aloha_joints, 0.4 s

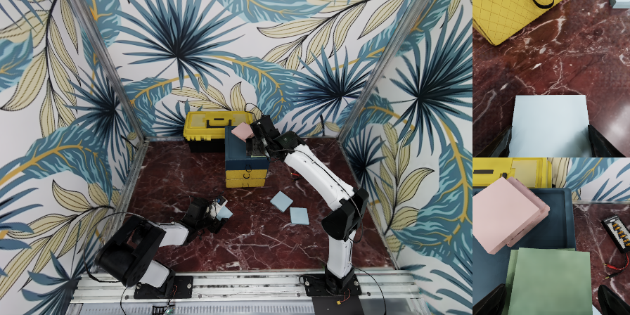R joints 37 114 121 -58 24 26, 447 -59 263, 68 1 -73, 2 -100 0, 94. L joints -28 85 19 24 11 13, 269 115 13, 52 -53 -67, -71 -70 0, 74. Camera -101 67 882, 62 -3 -78, -2 -100 2
[-0.491, 1.492, 0.335, 0.419, 0.197, 0.223, 0.79, 0.637, 1.983, 2.109, -1.017, 0.410, 0.454, 1.00]

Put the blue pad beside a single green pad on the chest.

[-0.495, 1.479, 0.339, 0.383, 0.189, 0.215, 0.71, 0.672, 1.952, 2.189, -1.145, 0.432, 0.480, 1.00]
